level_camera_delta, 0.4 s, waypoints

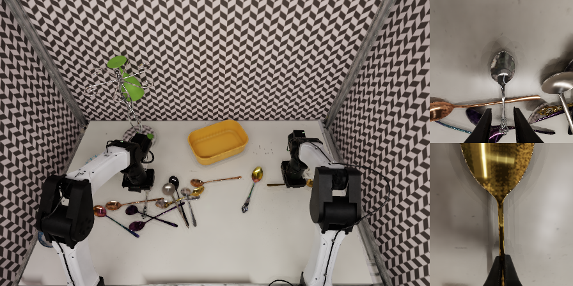R 280 862 484, 0 100 2, 7 2 -100, 5. L -261 835 446, 0 100 1, 100 0 5, 26. Camera 889, 0 78 62, 100 0 0

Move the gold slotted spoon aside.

R500510500500500500495 L500529497498500500501
